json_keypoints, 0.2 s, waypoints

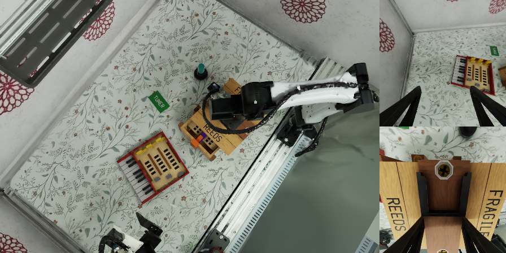R 222 -134 160, 12 -5 -99, -16 -99 3, 62. L 270 330 227, 76 -7 -64, -10 -100 -1, 89. Camera 219 106 985, 11 -15 -98, -81 -59 0
{"right": {"points": [208.3, -127.5, 279.1, 228.8, -93.5, 158.7, 215.5, -174.0, 161.4]}, "left": {"points": [178.4, 338.5, 304.3, 264.6, 275.9, 226.9, 275.2, 384.2, 227.5]}}

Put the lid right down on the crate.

{"right": {"points": [204.3, -100.3, 282.5, 230.8, -70.3, 164.2, 218.3, -138.2, 164.3]}, "left": {"points": [178.5, 338.5, 304.3, 264.5, 275.5, 226.7, 275.2, 384.4, 227.3]}}
